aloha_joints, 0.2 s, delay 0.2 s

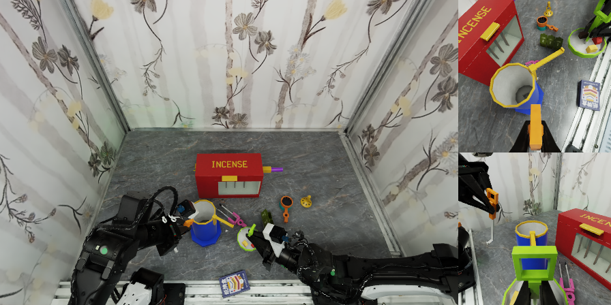R joints 80 54 15 35 24 2, 122 -1 206, 55 83 -9, 83 -56 -2, 10. L joints -16 37 55 -70 28 36, 135 189 237, 40 -59 -71, -87 -48 -9, 13. Camera -123 75 891, 63 -2 -77, -1 -100 1
[-0.284, 0.637, 0.959, -1.218, 0.481, 0.634, 0.13, 1.403, 0.950, 0.265, 0.608, 0.414, 0.043, 0.10]

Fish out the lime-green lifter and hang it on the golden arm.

[0.049, 0.686, 0.853, -1.377, 0.616, 1.046, 0.00, 1.299, 1.163, 0.176, 0.937, 0.225, 0.017, 0.06]
